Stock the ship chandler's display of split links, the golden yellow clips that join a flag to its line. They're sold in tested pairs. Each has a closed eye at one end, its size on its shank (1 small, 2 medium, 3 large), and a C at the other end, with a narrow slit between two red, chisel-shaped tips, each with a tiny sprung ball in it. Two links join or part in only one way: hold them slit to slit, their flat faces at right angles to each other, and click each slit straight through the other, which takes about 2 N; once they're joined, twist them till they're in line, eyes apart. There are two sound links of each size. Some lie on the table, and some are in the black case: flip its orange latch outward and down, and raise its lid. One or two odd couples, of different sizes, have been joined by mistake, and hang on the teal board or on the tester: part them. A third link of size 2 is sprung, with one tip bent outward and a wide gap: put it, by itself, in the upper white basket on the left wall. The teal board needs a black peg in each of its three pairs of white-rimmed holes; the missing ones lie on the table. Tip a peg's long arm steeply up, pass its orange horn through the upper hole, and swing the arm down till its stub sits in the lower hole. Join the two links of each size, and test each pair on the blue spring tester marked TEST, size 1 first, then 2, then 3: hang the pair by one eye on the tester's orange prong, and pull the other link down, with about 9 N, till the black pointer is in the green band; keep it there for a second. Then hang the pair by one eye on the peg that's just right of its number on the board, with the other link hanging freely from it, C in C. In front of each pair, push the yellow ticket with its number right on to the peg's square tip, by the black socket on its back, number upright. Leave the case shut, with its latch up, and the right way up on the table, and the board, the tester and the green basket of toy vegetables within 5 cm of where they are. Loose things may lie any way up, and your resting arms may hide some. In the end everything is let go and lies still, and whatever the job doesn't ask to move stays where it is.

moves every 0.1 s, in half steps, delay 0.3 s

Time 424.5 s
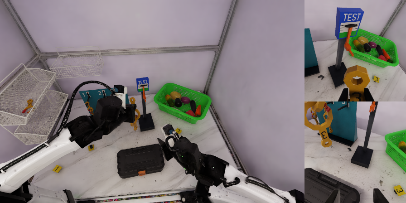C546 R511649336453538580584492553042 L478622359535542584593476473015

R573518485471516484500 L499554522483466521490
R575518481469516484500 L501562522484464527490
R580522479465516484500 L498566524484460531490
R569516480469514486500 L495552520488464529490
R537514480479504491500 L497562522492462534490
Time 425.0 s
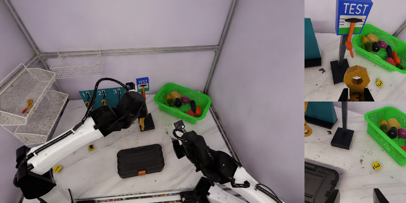C546 R526651337471555579591489541042 L485627364519552583597478491015

R507514480484494495500 L492568524495458540490
R499510484488494497500 L487554519498466536490
R499504490492496497500 L472558524498472536490
R501500492494498500500 L452554523496476536490
R500498494 L456536531500478530490
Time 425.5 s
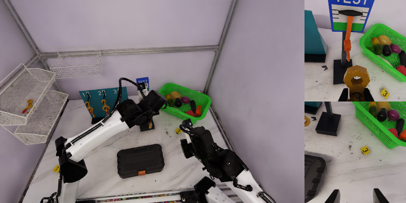C546 R536654335482565573593488534042 L493634371499555584598485511015

R500496496 L458534531498482526490
L452538531496486526490
L452538527494490526490
L456536523494492524490
L463534518494494524490
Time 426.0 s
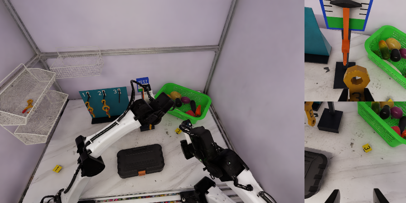C546 R536654334481567571593488536042 L495639376489554584598490519015

L467534514494494524490
L467534514495494522490
L467540516495494522490
L467542516495494522490
L467536512495496522490
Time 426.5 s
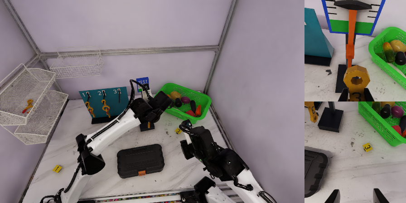C546 R536654334481568571593489536042 L492641379486554583597491521015

L468524506495496520490
L468516502497496520490
L466512502497496518490
L466512500495496518490
L468506500497496516490
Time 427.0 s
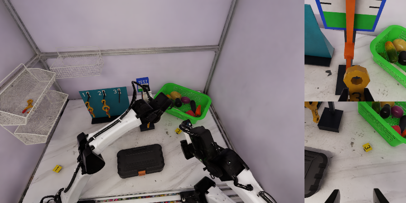C546 R536654334481568571593489536042 L492645381485554583597493522015

L474492498499496510490
L482492497499496508490
L488492495
L494490496
L498490498
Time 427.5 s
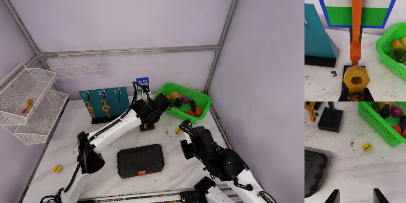C546 R536654334481568571593489536042 L489647382481554582597500523015

L502494500
L504496500
L504498500
L504500500
L504504500
